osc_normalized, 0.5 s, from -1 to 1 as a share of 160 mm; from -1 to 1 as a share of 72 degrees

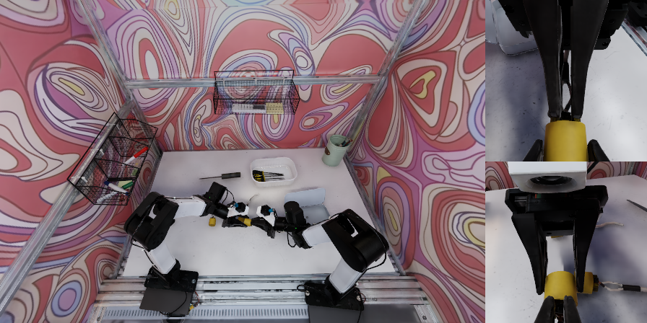R 229 -3 90, 14 95 -29, 99 -15 -3, 7. L 234 36 75, -10 -87 -49, -99 12 -1, 31. Camera -134 -10 897, 65 8 -75, 9 -100 -3

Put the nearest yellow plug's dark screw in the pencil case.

[0.034, -0.017, 0.040, 0.006, 0.008, 0.113, 0.94, 0.054, -0.009, 0.009, 0.002, -0.006, -0.127, 1.00]
